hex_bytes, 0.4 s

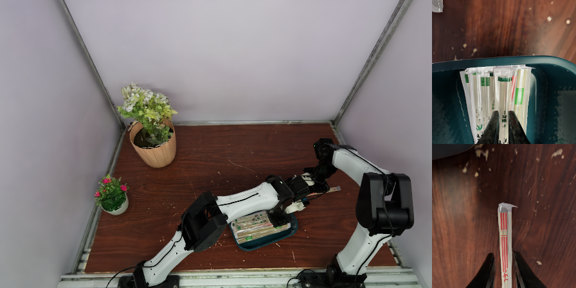R 359 845 434, -17 99 -4, -18 1 98, 19. L 214 837 315, 16 99 4, 27 0 -96, 9. Camera 896, -1 78 62, 100 1 0

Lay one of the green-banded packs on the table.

800800800800800800CB67CD7578B27FC7FF810FFF
